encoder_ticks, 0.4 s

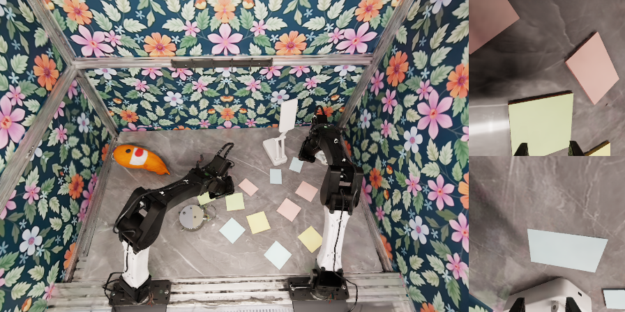R joints -6 135 118 -58 -9 109, 520 -332 72, 27 15 -95, -89 41 -19, 30. L joints -38 115 80 -30 10 -49, 355 -2 64, 23 -38 -89, 11 -90 41, 30. Camera -111 -15 988, 57 -1 -82, -2 -100 0
1979,3580,3386,1392,1940,3290,30,1621,3352,2958,1704,2162,1486,30

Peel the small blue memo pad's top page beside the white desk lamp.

1976,3549,3378,1384,1936,3276,30,1626,3303,2947,1723,2160,1503,30
